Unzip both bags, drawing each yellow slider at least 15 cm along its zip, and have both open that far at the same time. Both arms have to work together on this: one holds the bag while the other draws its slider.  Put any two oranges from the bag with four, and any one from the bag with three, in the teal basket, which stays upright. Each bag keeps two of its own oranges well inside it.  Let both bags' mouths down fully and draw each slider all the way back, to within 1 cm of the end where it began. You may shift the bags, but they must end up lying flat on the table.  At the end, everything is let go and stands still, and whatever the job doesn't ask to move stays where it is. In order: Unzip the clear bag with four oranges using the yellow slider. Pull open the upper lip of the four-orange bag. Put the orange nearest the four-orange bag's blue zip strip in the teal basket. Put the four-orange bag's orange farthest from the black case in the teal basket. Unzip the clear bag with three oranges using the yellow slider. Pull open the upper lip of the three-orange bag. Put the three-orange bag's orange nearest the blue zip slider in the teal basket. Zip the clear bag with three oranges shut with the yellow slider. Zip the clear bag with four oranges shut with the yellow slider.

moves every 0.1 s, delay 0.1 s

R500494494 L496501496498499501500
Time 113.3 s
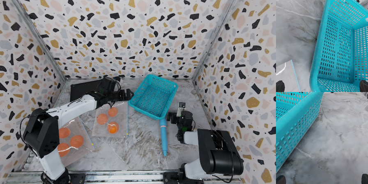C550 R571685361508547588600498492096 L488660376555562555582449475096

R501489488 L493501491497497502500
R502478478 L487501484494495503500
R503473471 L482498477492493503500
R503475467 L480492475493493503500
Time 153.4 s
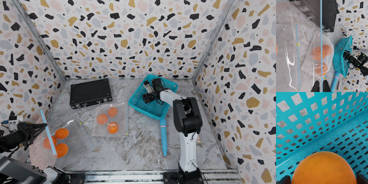C550 R525692396470581550585500552083 L393646316544549575541415532003

R504503497
R501501499
hold
hold
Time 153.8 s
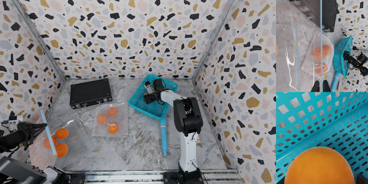C550 R526693395470582549586500552083 L393646316544549575541415532003

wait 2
R500491498
R500483497
R501463493
R501443490501498501500
R499421485504496503500
R498427491506496503500
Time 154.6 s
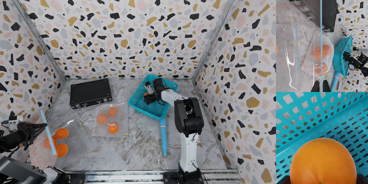C550 R527686392471584546586502552083 L393646316544549575541415532003

R496427484505493504500
R490438475504490504500
R485441464502487505500
R475450460504485506500
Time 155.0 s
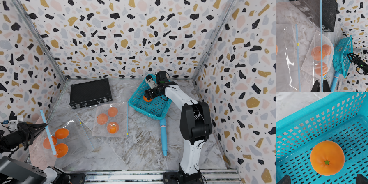C550 R526668387465580548583502556083 L393646316544549575541415532003

R467464459505484507500
R463480460503484507500
R459489463503483507512
R459488468506484507512
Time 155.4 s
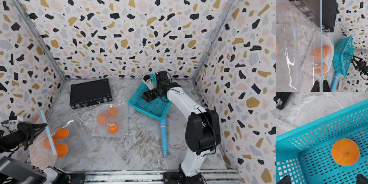C550 R517663376455578544575506566088 L393646316544549575541415532003

R458484469508484508506
R467479478509488507500
R467478480509488508500
R466480478509487508500
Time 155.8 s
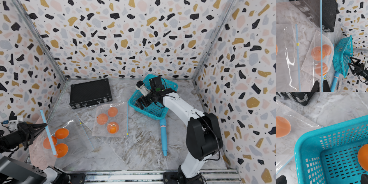C550 R507664367446575540566508575094 L393646316544549575541415532003

R461483472508486509500
R468482477508488508500
R467480477508488508500
R466480477508488509500
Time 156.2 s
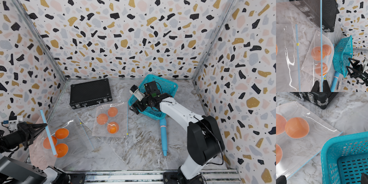C550 R498664360439571535557508582094 L393646316544549575541415532003

R462481472508486510500
R469482477507488508500
R468481476507488509500
R466480475508488509500
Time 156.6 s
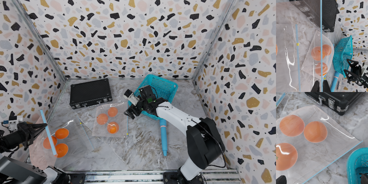C550 R489665353432567530547508588094 L393646316544549575541415532003

R462481470508487510500
R469481476507489509500
R469480477506489509500
R468480476507489510500
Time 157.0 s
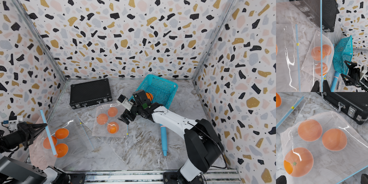C550 R479665345426563524536507593094 L393646316544549575541415532003

R463482471507487510500
R470484474505489509500
R469484475505489509500
R468486475505489509500
